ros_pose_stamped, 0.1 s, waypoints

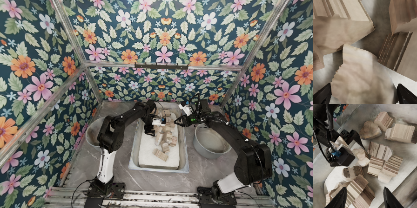R 356 -97 217, 28 72 -64, 63 -64 -44, 51. L 362 62 94, -4 -35 -94, -100 2 4, 91. Camera -118 34 865, 69 2 -72, 4 -100 1
right_pose: {position: {x: 0.3559, y: -0.0967, z: 0.2165}, orientation: {x: -0.865, y: -0.262, z: -0.265, w: 0.335}}
right_gripper: {position: 0.0513}
left_pose: {position: {x: 0.3620, y: 0.0623, z: 0.0943}, orientation: {x: 0.693, y: -0.699, z: 0.112, w: 0.139}}
left_gripper: {position: 0.0908}

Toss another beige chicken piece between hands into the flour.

right_pose: {position: {x: 0.3558, y: -0.0967, z: 0.2165}, orientation: {x: -0.867, y: -0.256, z: -0.263, w: 0.336}}
right_gripper: {position: 0.0521}
left_pose: {position: {x: 0.3598, y: 0.0603, z: 0.0789}, orientation: {x: 0.699, y: -0.693, z: 0.107, w: 0.138}}
left_gripper: {position: 0.0922}
